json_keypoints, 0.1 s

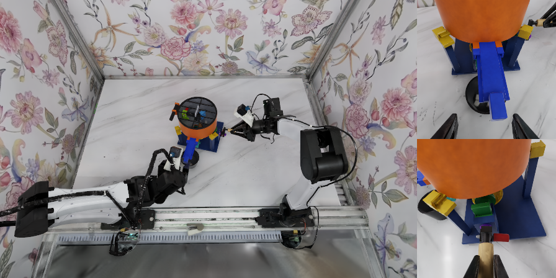R 340 -114 105, 16 86 -49, 94 -29 -20, 14. L 183 101 128, 81 -31 -50, -35 -94 1, 55. Camera -159 4 903, 50 -1 -87, -1 -100 0
{"right": {"points": [321.1, -216.7, 164.1, 324.4, -108.9, 108.8, 356.0, -118.6, 102.1]}, "left": {"points": [85.6, 137.5, 188.0, 169.6, 65.5, 128.3, 195.7, 135.6, 127.2]}}

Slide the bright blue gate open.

{"right": {"points": [295.7, -212.0, 152.5, 301.9, -105.7, 96.2, 320.4, -111.4, 91.1]}, "left": {"points": [85.7, 137.6, 188.0, 169.6, 65.5, 128.3, 195.7, 135.5, 127.1]}}
